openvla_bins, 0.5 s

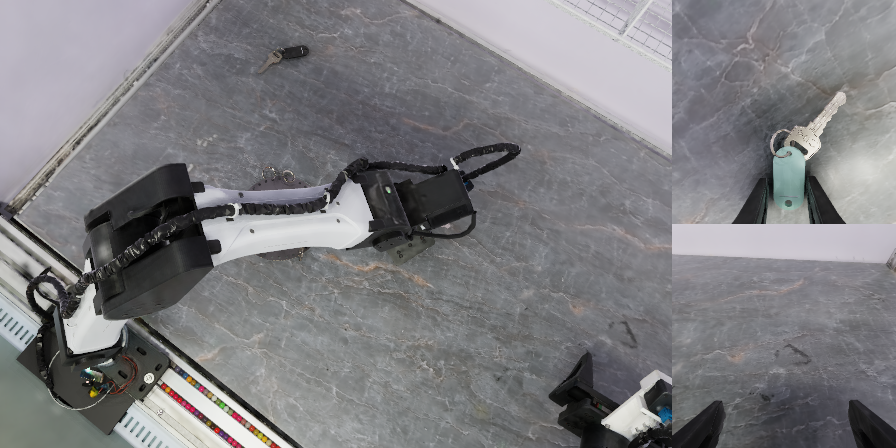R 377 211 675, 47 -61 64, 85 51 -15, 90. L 105 4 783, 23 4 97, 52 84 -16, 26. Camera 769, 0 -27 -96

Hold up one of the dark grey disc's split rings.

128 128 128 128 128 128 255 126 122 111 125 128 128 77
